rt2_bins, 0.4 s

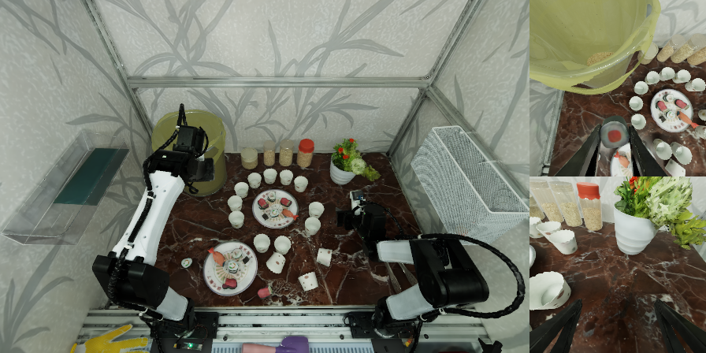R 382 -272 70, 88 7 -46, 13 -99 9, 94. L 387 260 284, 59 4 -81, 7 -100 -1, 33. Camera -115 56 875, 63 0 -77, 0 -100 0

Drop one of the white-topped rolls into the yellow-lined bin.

0 128 128 128 128 128 128 0 192 158 155 129 86 128 176
